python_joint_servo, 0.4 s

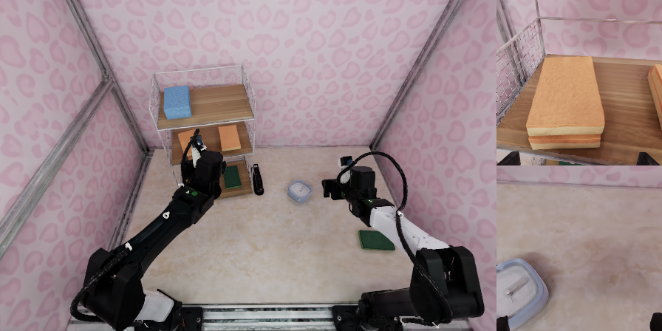R joints 5 81 49 -2 0 0, 416 -270 162, 81 7 -58, 9 -100 0, 92. L joints -27 81 64 -4 -44 -15, 424 218 300, 91 32 -27, 33 -94 0, 76. Camera -113 57 894, 64 0 -77, -1 -100 -1
right.servo_j([0.087, 1.413, 0.849, -0.038, 0.001, -0.005])
right.gripper.move(0.092)
left.servo_j([-0.477, 1.417, 1.124, -0.063, -0.773, -0.256])
left.gripper.move(0.076)

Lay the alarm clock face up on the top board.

right.gripper.move(0.093)
left.servo_j([-0.607, 1.389, 0.956, 0.074, -0.712, -0.238])
left.gripper.move(0.078)
